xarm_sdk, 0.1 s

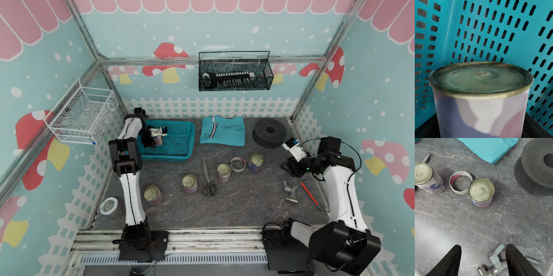R 264 -315 209, 51 36 -79, 57 -82 -1, 48. L 516 358 45, 21 -12 -97, -95 -27 -17, 74. Camera -118 42 881, 62 -1 -79, -1 -100 1
right.set_servo_cartesian([264.3, -315.1, 209.3, -179.3, -38.2, 34.0])
right.set_gripper_position(434)
left.set_servo_cartesian([516.4, 358.0, 44.8, -170.0, -9.6, -75.8])
left.set_gripper_position(675)

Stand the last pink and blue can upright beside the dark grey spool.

right.set_servo_cartesian([272.8, -297.2, 232.0, -172.4, -36.5, 23.6])
right.set_gripper_position(811)
left.set_servo_cartesian([515.1, 349.8, 80.2, -168.8, -12.4, -76.5])
left.set_gripper_position(304)
